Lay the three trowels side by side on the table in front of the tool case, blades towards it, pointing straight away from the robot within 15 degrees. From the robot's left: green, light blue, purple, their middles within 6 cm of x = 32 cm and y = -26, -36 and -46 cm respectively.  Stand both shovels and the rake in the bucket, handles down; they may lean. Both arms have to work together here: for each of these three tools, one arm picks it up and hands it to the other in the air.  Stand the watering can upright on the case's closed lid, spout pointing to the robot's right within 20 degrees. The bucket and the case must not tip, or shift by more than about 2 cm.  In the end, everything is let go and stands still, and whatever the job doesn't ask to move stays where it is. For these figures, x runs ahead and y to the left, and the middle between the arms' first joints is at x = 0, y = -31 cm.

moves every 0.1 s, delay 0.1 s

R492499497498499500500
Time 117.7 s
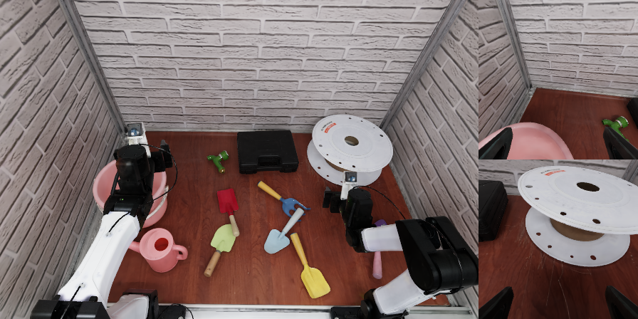C551 R597701377512541591599489492089 L439648380483525595599502517089

R485499494495499500500
R466496486490498500500
R448491481486497501500
R436489476481497501467
R436494470476500501467
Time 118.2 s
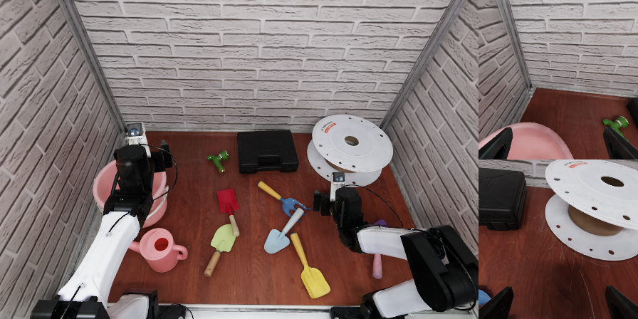C551 R579698374503550587599489502074 L439648380483525595599502517089

R439502464472501499482
R442507459470502497500
R444508457469503496500
R445511457468502495500
R446510456469502494500
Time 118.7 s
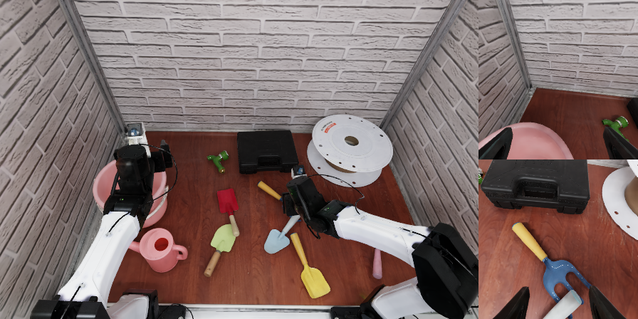C551 R546694364495573568599494514057 L439648380483525595599502517089

R446507456470501494500
R443505455470500495500
R442503454470499495500
R445503455470499495500
R448503455471499495500
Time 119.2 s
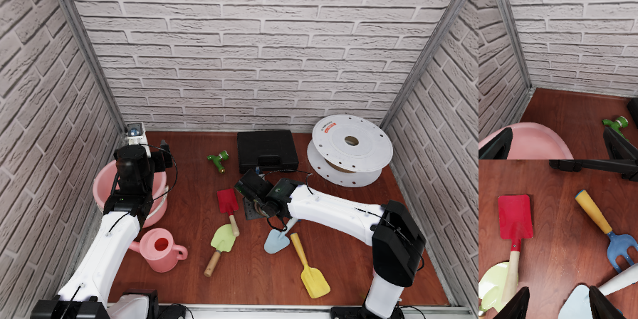C551 R516692353492591541598499522057 L439648380483525595599502517089

R466504461476500494500
R481505467480500494500
R500505475486501493500
R506505483491501494500
R508504488494501494500
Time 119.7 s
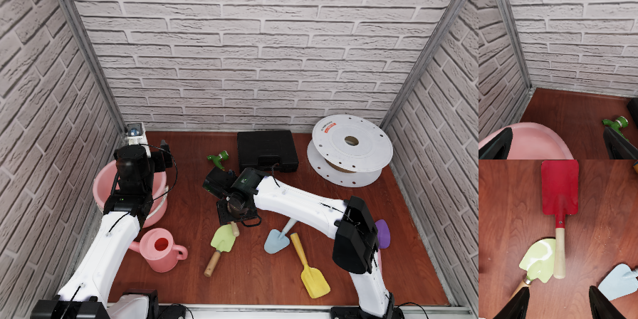C551 R504692345492597523597502524057 L439648380483525595599502517089

R506504491496501495500
R504503493497501496500
R504503494498501497500
R503503495
R501502497
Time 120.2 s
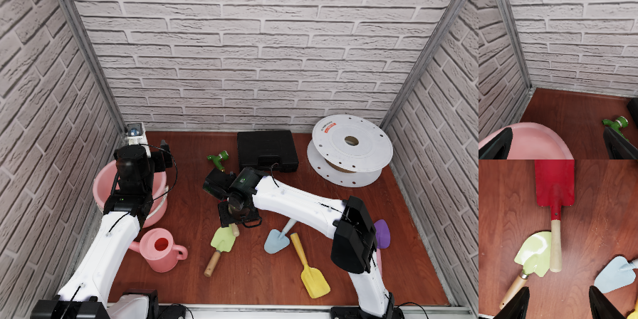C551 R505693343495598520597500523057 L439648380483525595599502517089

R501501498
hold
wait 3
R499505502
R498511502
R497527504
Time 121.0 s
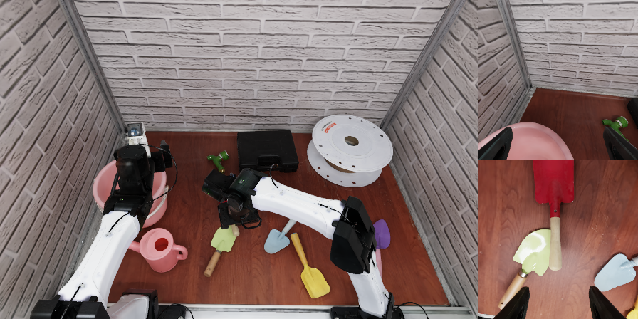C551 R505693343496598520597500523057 L439648380483525595599502517089

R496543506
R496553507
R495554510
R495543511
R495533512502499502500
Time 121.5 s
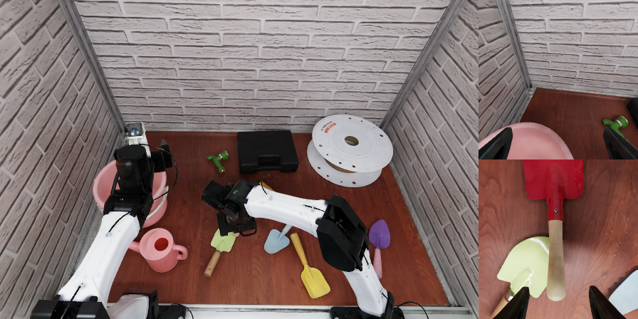C551 R504709343498598518597497523057 L439648380483525595599502517089

R496521510502499503500
R498515508
R501510506
R503508505
R505508504
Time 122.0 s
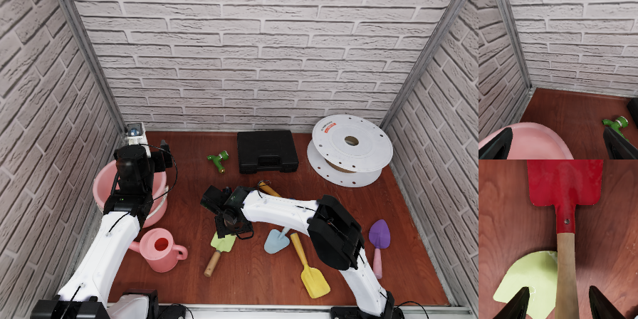C551 R501714345495598520597500523057 L439648380483525595599502517089

R506508503
R507508503
R507508502
R506506502
R503504501
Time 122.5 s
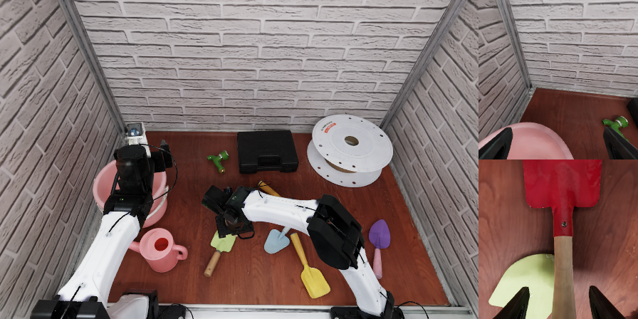C551 R503716345496598520597500523057 L439648380483525595599502517089

hold
hold
hold
hold
R500500499499500499460 L501496497498503498500
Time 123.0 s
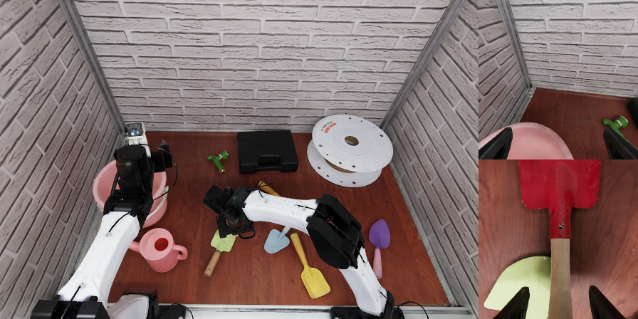C551 R503716346495598520597500524057 L439648380483525595599502517089

R500500500499500499460 L501493494495505496500
R500494500500500499462 L504482486489513489500
R499487500500500500480 L506468479485518483500
R498470502501499501481 L514462474481525478477
R497453504502498502481 L525471469475530475477
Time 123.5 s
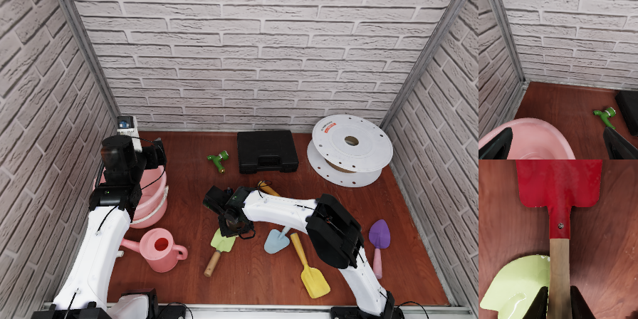C551 R504716345498598518597498524020 L437637377498535594600492506079

R493440511508492508490 L536490471469534472488
R492432517513486512490 L543506473464536471500
R491429525519477518490 L548513473464536471500
R488430533524470524490 L550509472467534472500
R484434538528466527490 L543505473474527477500
